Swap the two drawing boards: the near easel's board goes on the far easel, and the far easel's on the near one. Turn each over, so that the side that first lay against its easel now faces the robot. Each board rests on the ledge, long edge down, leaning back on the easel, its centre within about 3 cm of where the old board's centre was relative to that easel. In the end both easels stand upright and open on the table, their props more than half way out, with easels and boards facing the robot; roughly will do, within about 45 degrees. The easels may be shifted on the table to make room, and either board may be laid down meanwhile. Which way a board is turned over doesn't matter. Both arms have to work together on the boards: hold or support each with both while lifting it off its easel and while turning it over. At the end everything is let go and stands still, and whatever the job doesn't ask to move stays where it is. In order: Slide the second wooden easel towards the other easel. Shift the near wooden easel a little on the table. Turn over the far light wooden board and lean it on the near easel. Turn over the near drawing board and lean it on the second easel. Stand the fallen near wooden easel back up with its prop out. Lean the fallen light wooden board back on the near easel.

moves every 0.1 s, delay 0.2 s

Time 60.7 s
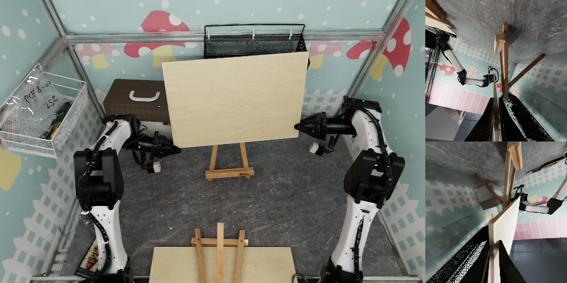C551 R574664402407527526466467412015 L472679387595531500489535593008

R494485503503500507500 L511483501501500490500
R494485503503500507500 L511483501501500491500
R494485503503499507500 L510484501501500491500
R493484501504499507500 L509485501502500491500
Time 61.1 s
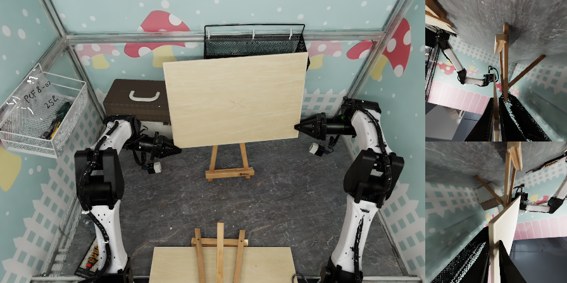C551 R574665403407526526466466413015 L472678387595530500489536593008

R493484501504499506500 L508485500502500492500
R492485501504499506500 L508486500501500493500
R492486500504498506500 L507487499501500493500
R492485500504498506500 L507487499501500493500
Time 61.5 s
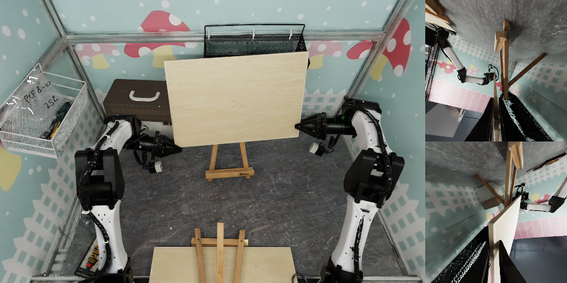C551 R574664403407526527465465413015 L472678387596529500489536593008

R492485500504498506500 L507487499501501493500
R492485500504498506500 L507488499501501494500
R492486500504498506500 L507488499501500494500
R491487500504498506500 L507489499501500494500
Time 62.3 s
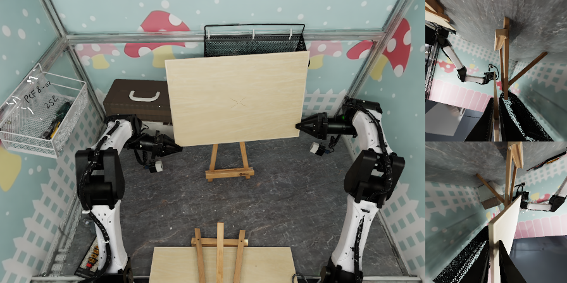C551 R575664403407525527465465413015 L473677388596528500489536593008

R490497497504495500500 L506496497501501495500
R490508494504494497500 L506504495500501495500
R490518492504493494500 L505512494500501496500
R490528489504493492500 L505518494500502497500
R490535488504493490500 L504520495
R490538488506492488500 L504521496501502499500
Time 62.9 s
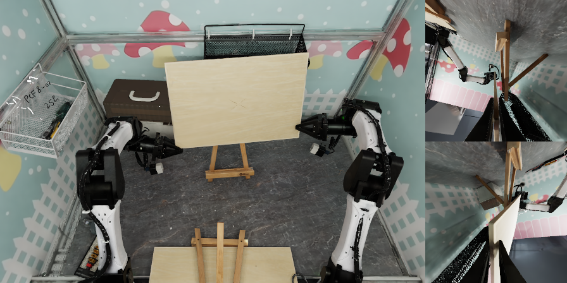C551 R575669402407526525467463413015 L473682386596528499490538592008

R489532488508492486500 L504519496502502499500
R489520491510492486500 L504511498504502498500
R489515491511491486500 L505508498504502498500
R488510492512491486500 L505505498504501497500
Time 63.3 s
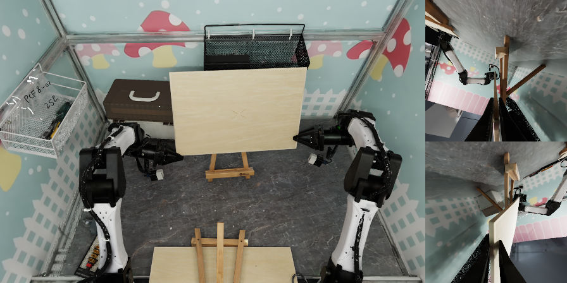C551 R575679399407529523467460415015 L473689385595530497491540591008

R488511492511491487500 L505506497503501497500
R488511492511492488500 L505505497502501497500
R488507493511492488500 L505503498502501497500
R487506493511492489500 L505502497501501497500
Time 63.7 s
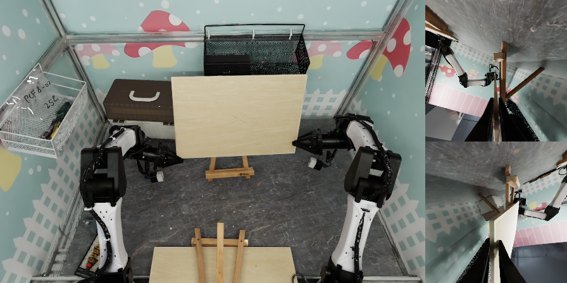C551 R575684398408532521467462414015 L473692384595531497491538592008

R487504494511492489500 L506502497501501496500
R487503493511492490500 L506503497500501497500
R487502494510492490500 L506502496500501496500
R487499494510492491500 L506500496500501496500
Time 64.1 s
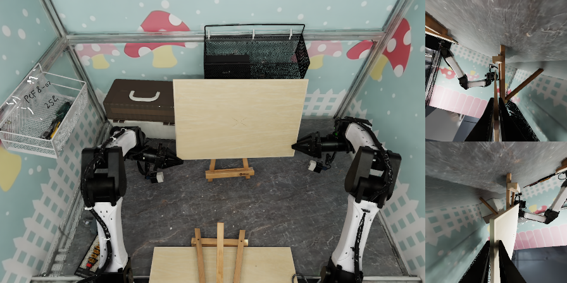C551 R576687397409535521466463414015 L472694385595531496491537593008

R487496495510492491500 L506498496500501496500
R486495496510492492500 L506497497499500496500
R486495496510492492500 L506497496499500496500
R486494496510493493500 L506497496499500496500
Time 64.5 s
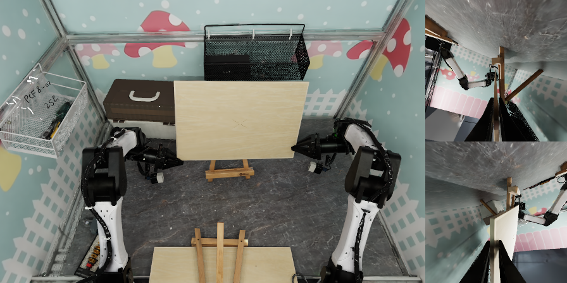C551 R576689397409536520466464413015 L472694385595532496492536593008

R486493496510493493500 L506497496499500496500
R486492497510493494500 L506496497498500496500
R486491497509493494500 L506495497498500496500
R486490497509493494500 L506495497498500496500
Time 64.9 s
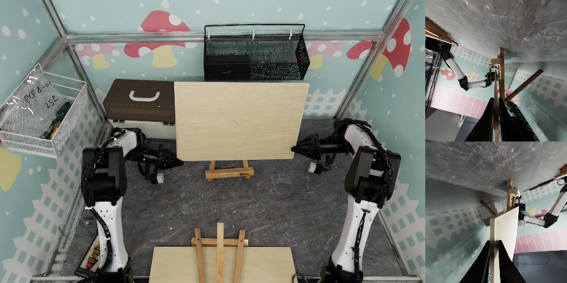C551 R576689397409537520466465413015 L472695384595532496492535593008

R486490497509493494500 L506495497498500496500
R486493496509493493500 L505498496498501499500
R486495495509492492500 L505500495497503502500
R487501493509492491500 L504507493496504507500
R488507492509491490500 L503513491495506511500
R489511491508491490500 L502518488495507514500
R489509492508491490500 L502520488494508515500
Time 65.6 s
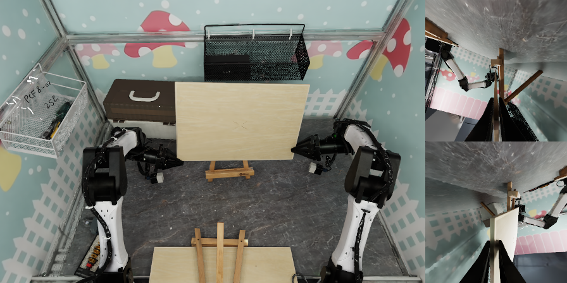C551 R576692395410540519466465413014 L472696384594535495492536593008

R488505494508492491500 L502518488495507513500
R488504495509492492500 L501518488494506512500
R488502496509492493500 L501516488494505510500
R489501496509492493500 L501515489494505510500
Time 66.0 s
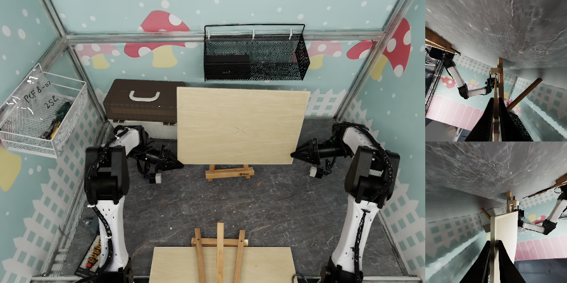C551 R576697394412544517466465413014 L472700383589544490493536593008

R489500497509492494500 L500515489494505510500
R489501497509492494500 L500515488494505510500
R489501497509492495500 L499515488494505510500
R488500498509493495500 L499513488494504509500
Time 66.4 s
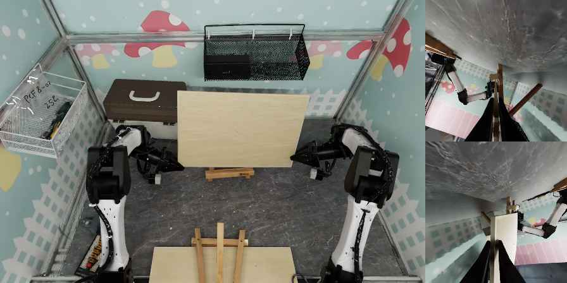C551 R577699393413547515466466412014 L472703383586549487493536593008

R488497499509493496500 L499510489494503507500
R488495500509493497500 L499508490494502505500
R489492501509494497500 L500506490494502504500
R488492501509494497500 L500506490494502504500
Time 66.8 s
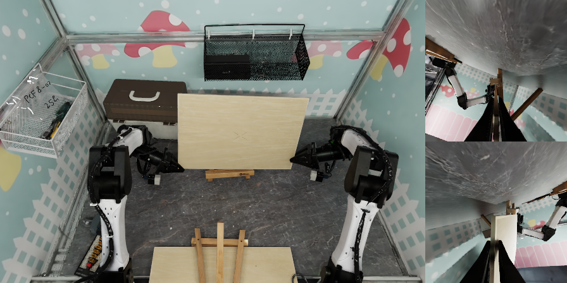C551 R577701392414549514467466412014 L472704382584552485494536593008

R489492501509494497500 L500506490494502504500
R490491501509494498500 L500505491494501503500
R490490501509495498500 L501503492495501502500
R491490501509495498500 L502502492495501502500
